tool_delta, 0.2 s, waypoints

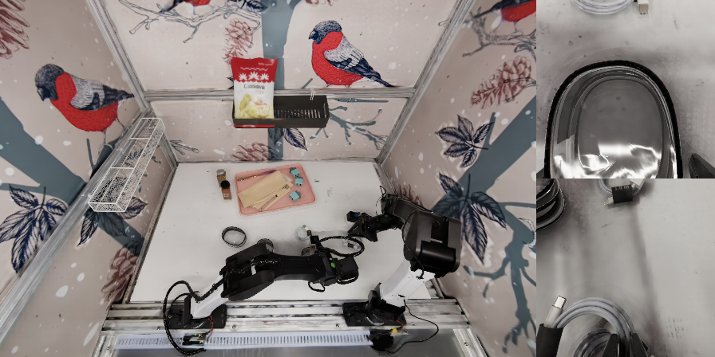R 339 832 406, -62 78 7, 14 3 99, 7. L 174 862 284, 2 89 45, 100 -5 6, 90. Camera 887, 0 76 65, 100 1 0

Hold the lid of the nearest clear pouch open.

R500500500500500500495 L504493489500515498503
